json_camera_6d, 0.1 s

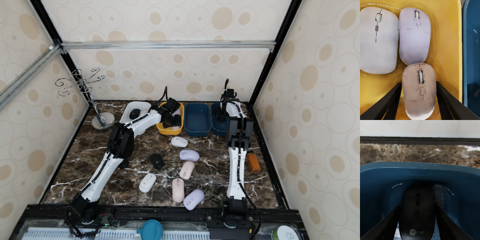R 276 -35 1136, 1 21 98, 100 3 -2, 67. L -31 26 1072, 27 26 93, 96 -14 -24, 65. Camera 858, 0 -66 -75
{"right": {"position": [0.276, -0.035, 1.136], "rotation": [0.031, -0.977, 0.212, 0.999, 0.028, -0.020], "gripper": 0.067}, "left": {"position": [-0.031, 0.026, 1.072], "rotation": [-0.067, -0.957, 0.282, 0.962, -0.138, -0.237], "gripper": 0.065}}

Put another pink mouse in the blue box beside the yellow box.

{"right": {"position": [0.267, -0.077, 1.056], "rotation": [0.053, -0.986, 0.155, 0.998, 0.048, -0.035], "gripper": 0.066}, "left": {"position": [-0.037, -0.028, 1.001], "rotation": [-0.096, -0.978, 0.187, 0.964, -0.138, -0.228], "gripper": 0.065}}
